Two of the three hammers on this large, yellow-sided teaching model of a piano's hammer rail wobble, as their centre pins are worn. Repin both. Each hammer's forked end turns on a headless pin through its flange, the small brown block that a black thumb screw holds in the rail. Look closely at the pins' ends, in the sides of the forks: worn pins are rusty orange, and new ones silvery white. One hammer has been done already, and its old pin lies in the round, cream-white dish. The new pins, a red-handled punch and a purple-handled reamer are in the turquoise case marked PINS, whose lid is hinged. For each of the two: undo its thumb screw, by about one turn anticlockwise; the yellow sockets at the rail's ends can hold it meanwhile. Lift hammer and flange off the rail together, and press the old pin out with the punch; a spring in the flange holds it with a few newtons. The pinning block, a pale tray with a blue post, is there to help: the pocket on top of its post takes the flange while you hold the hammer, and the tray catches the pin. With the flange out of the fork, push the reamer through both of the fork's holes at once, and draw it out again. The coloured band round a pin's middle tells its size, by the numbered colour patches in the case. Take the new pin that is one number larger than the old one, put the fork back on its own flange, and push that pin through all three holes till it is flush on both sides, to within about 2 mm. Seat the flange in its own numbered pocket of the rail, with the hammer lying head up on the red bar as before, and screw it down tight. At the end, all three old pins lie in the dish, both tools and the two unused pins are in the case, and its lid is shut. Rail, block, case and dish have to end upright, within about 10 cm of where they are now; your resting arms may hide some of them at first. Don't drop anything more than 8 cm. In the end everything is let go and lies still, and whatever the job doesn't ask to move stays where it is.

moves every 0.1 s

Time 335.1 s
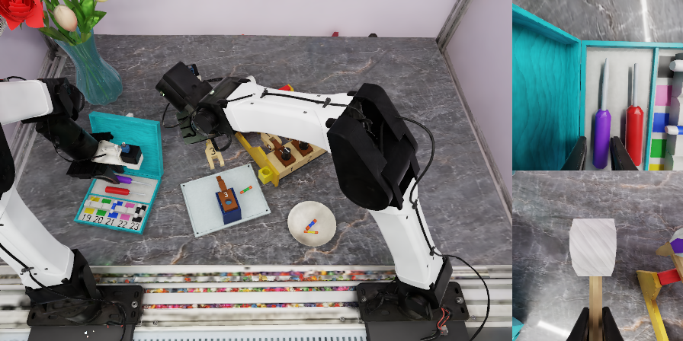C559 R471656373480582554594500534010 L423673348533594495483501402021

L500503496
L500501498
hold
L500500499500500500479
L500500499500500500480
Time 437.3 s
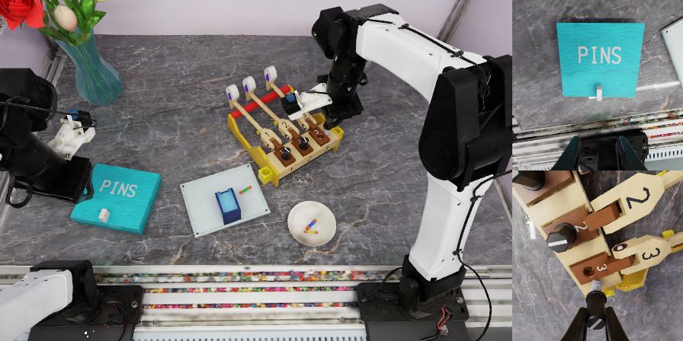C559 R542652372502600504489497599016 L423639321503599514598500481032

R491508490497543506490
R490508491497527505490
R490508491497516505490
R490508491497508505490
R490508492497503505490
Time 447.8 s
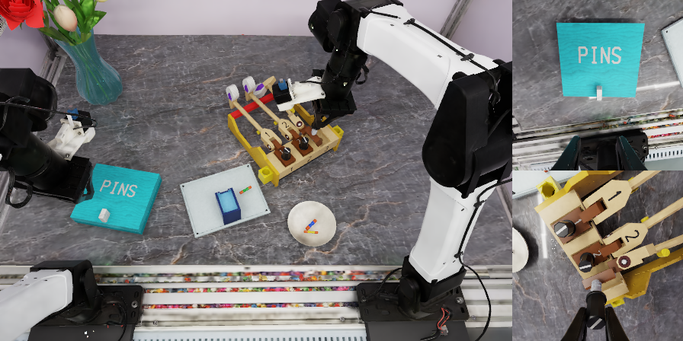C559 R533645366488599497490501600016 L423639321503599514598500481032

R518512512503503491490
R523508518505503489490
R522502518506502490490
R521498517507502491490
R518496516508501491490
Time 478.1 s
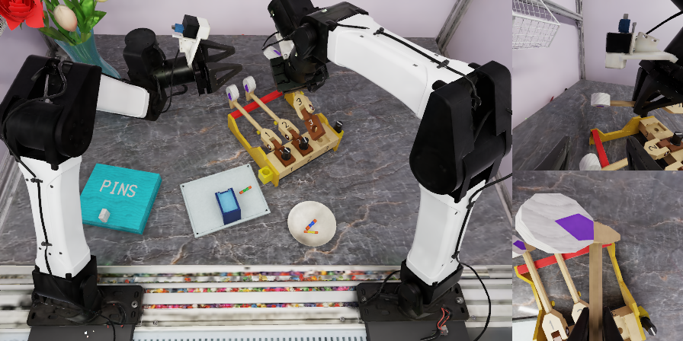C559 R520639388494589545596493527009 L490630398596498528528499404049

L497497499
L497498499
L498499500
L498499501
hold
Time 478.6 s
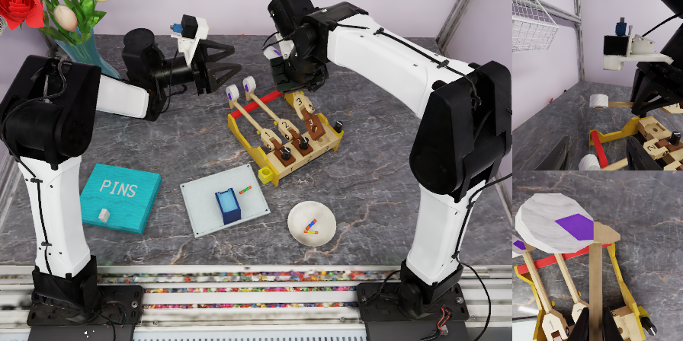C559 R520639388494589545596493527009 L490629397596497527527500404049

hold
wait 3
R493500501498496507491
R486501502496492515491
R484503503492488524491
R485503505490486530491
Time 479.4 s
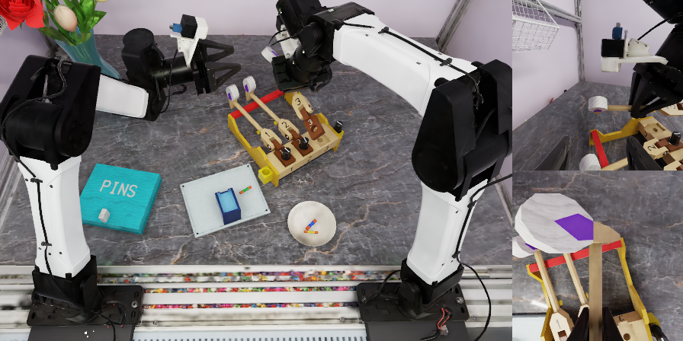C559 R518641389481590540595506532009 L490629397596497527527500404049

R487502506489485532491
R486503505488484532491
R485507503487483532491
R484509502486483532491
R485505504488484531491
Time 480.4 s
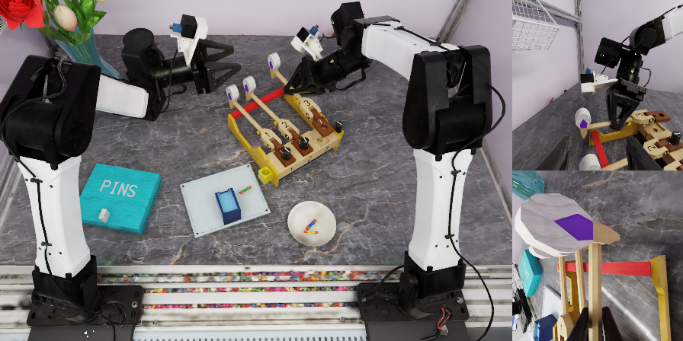C559 R519655396427569507565565539009 L490629397596497527527500404049

R493515499498495509491
R494512498499496507491
R495507496498497506491
R495506496497498505491
R496504496497498505491
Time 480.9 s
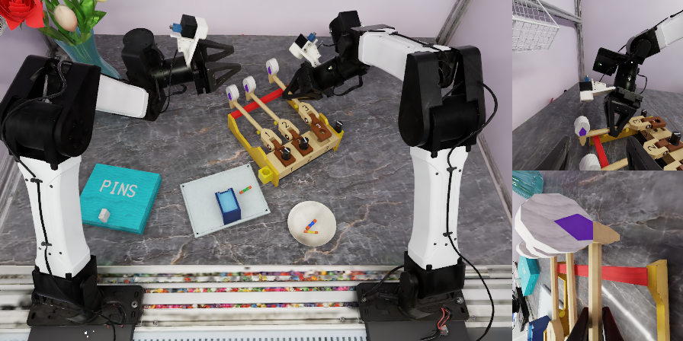C559 R518658397426567506563566541010 L490629397596497527527500404049

R496503495497498505491
R496503495497498505491
R496503494497498505491
R497502496497498504491
R498501497498499503491
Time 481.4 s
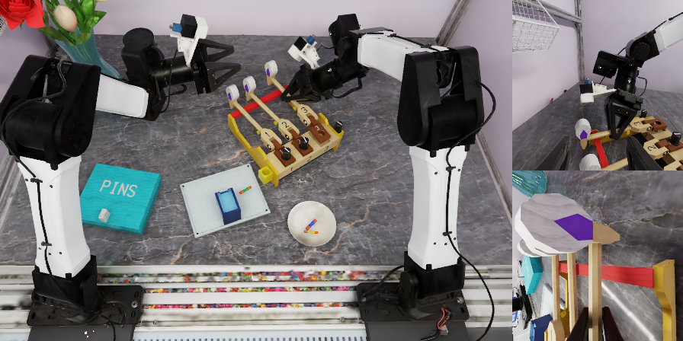C559 R517659396424565504560569540010 L490629398596497527527500404049

hold
R500497499
R500497500
R500498500
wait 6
R500501502
R500504503
R500507503
R500510503
R501513502
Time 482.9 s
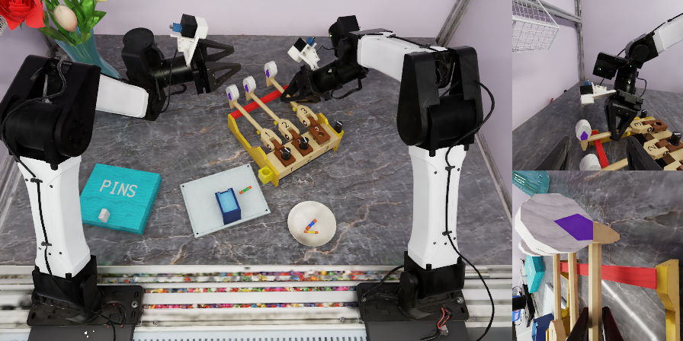C559 R517660396423563503559570540010 L490629398596497527527500404050

R501515501
R501515500
R501513500
R501511501
R501510501
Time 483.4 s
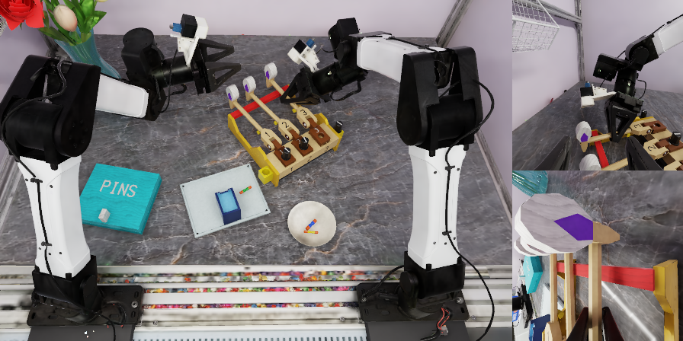C559 R517661396423563503559570540010 L490629398596497527527500404050

R501510501
R501510500
R501509500
R500506500
R500502501
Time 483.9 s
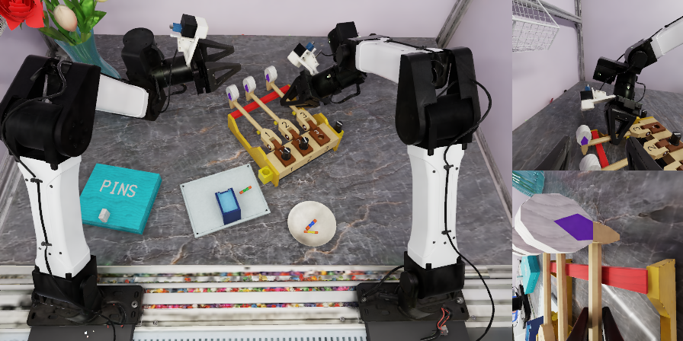C559 R517663396423563503559570540010 L490629398596497527527500404050

hold
hold
R500500500500500500520
R500500500500500500520
R500500500500500500516
hold
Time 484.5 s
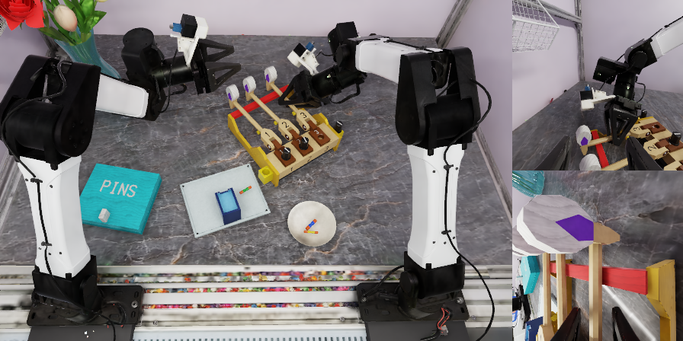C559 R517663396423563503559570540028 L490629398596497527527500404050

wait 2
R503497499498500499500
R507494498496499499500
R511490499496499499500
R513485503497499499500
R516482504498499498500
R518481505499498497500
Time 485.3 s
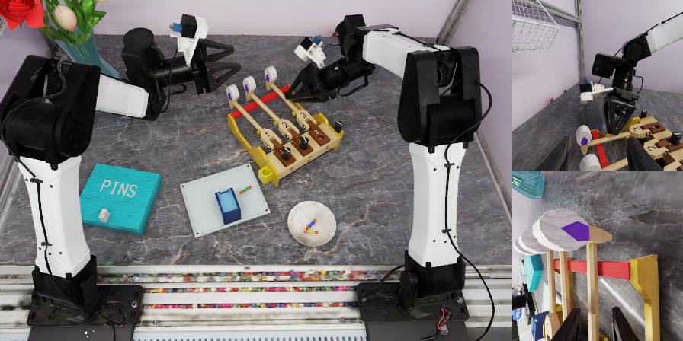C559 R522659398424564502560570538028 L490629398596497527527500404050

R522484498504493490512
R525488490509488483512
R529489479515480474507
R531484473520473469500
R534474474524467467500
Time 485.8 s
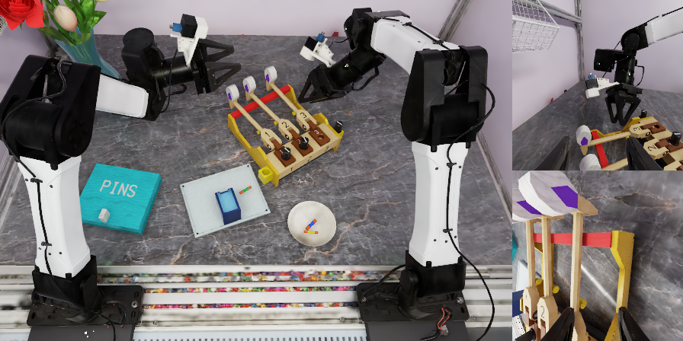C559 R532659394439579498565552555040 L490629398596497527527500404050

R533465475527463467500
R532469475525460467500
R532477474522458467500
R533489472517458466500
R534496471513458465500
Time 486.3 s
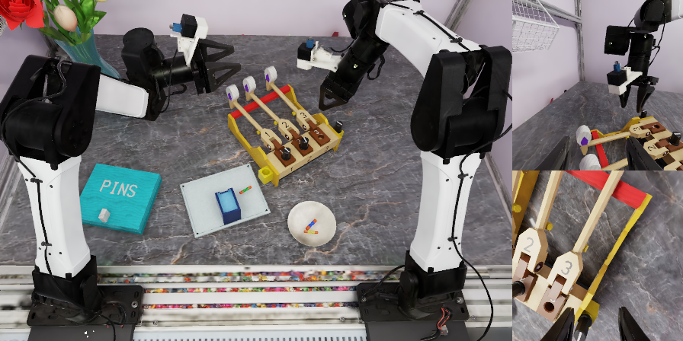C559 R541654387471596500541512590040 L490629398596497527527500404050

R531498472509460468500
R528497474508462471500
R520493478505470479500
R513491482504478486500
R508487491504486492500
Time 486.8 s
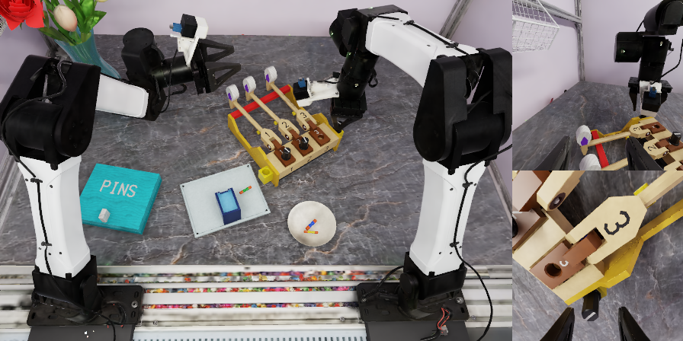C559 R548658378496600497506503600040 L490629398596497527527500404050

R505486493503492494500
R504484496503495496500
R503484496503497497500
R502484496503497497500
R502484496503498497500
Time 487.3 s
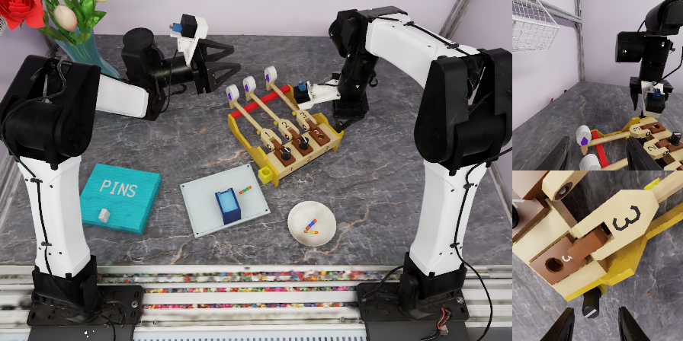C559 R549657378499600499502501600040 L490629398596497527527500404050

R501486496503498498500
R501491496
R502497496
R502503497
R501504498
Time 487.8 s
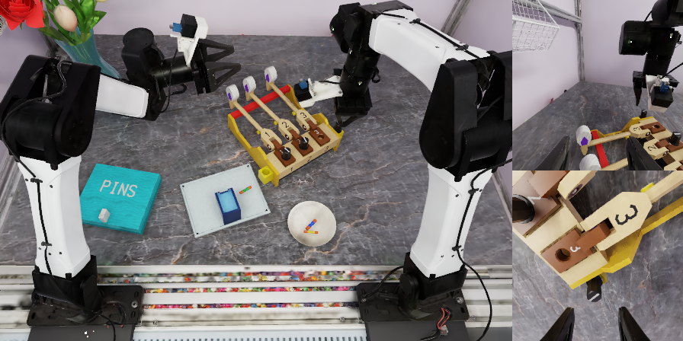C559 R549654377500600502500498600040 L490629398596497527527500404050

R500503499
R500503500
R500503500
R500502501
R499502501
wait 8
R499509504501500500500
R498517507503499501500
R499525502501499500500
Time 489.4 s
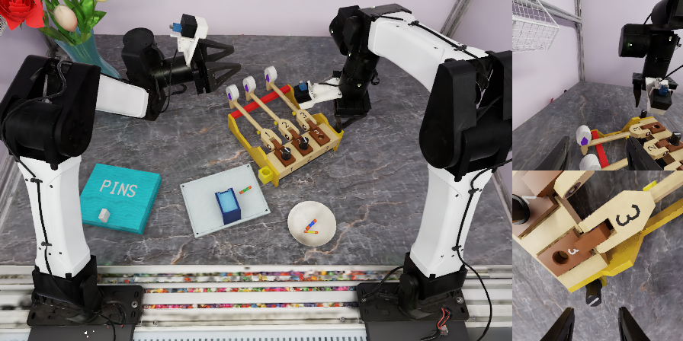C559 R549656377500600502500498600040 L490629398596497527527500404050

R501529496498498499500
R500520497
R500511500
R499504502501499500492
R499502501500499500492
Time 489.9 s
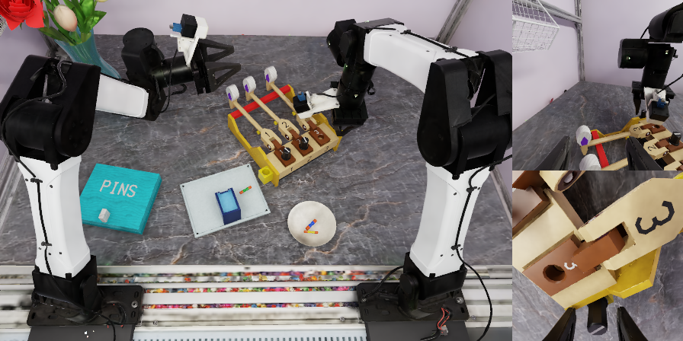C559 R549662376501600501500499600035 L490629398596497527527500404050

R499502500500499500484
R500502499500499500484
R500502499500499500484
R500502499499499500487
R500500499499500500489
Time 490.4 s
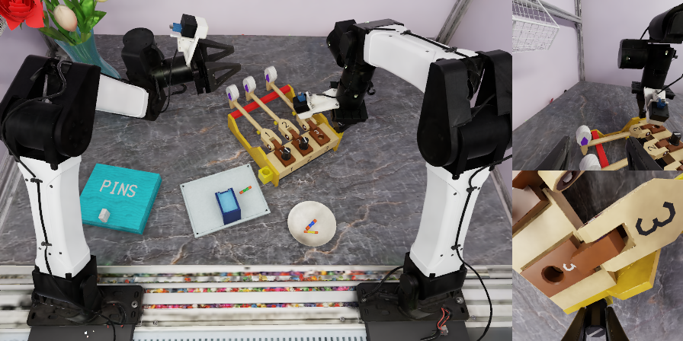C559 R549662377501600501499499600015 L490629398596497527527500404050

R500500499499500500494
R500500500500500500494
R500500500500500500494
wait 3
R500496498499500500490
R501492496498500499490
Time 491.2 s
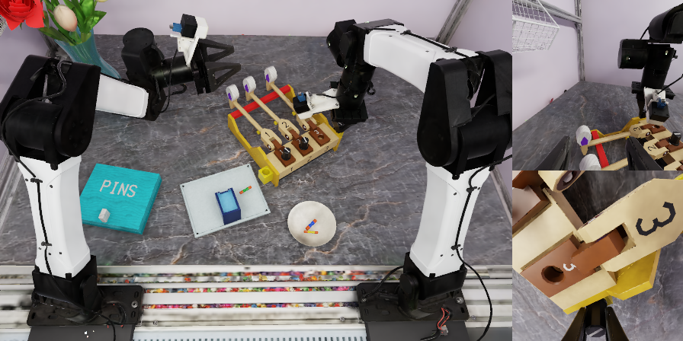C559 R549662377501600501499499600015 L490629398596497527527500404050

R501486494
R502481493497500499490
R501473491497501499490
R500465490497502499490
R488461483498503499490
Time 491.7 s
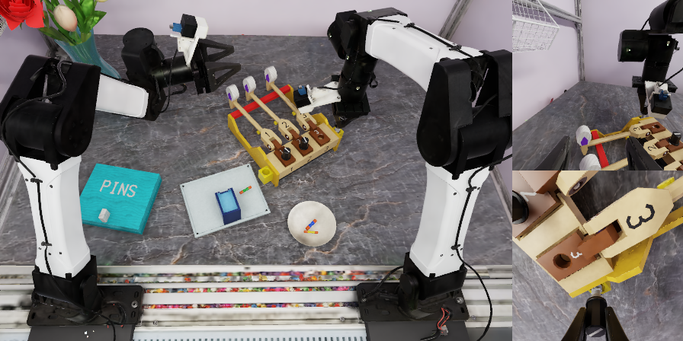C559 R549656376501600499499501600015 L490629398596497527527500404050

R476459477499504499490
R471466478501504500490
R465468477502504504490
R470478478501503506490
R483487486501503505490
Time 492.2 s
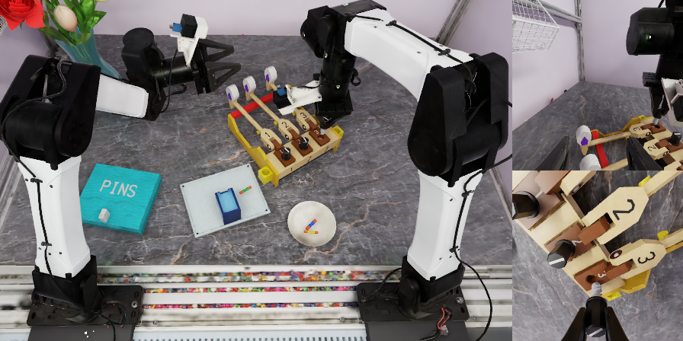C559 R538651370504600499498501600015 L490629398596497527527500404050

R497490494502504503490
R502489497502504503490
R502487499504504503490
R501486500504503503490
R502486500504503503490
